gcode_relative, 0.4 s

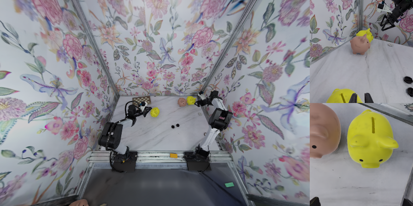R 510 -441 141, 58 25 -78, 40 -91 0, 93. L 366 98 220, 50 -86 -9, -87 -50 2, 10. Camera -133 55 885, 65 0 -76, 0 -100 0

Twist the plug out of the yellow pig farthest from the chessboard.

T1 G91 G1 X6.5 Y-7.6 Z0.3 A1.4 B-1.0 C-2.6 S93.6
T2 G91 G1 X-2.3 Y2.3 Z6.7 A-2.0 B-1.7 C-1.7 S8.5
